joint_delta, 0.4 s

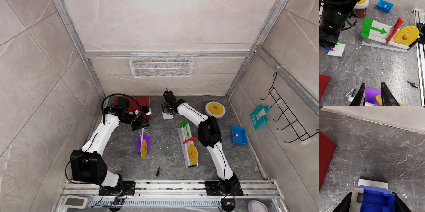R joints 33 138 122 -36 12 12, 538 -1 99, 60 15 -78, 27 -96 2, 59. L joints -8 85 76 -59 47 56, 299 135 239, 13 -77 -62, -97 -24 9, 24. Camera -116 60 901, 64 0 -77, 0 -100 0

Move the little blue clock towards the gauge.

R502444470503499498459 L500500500500500500501
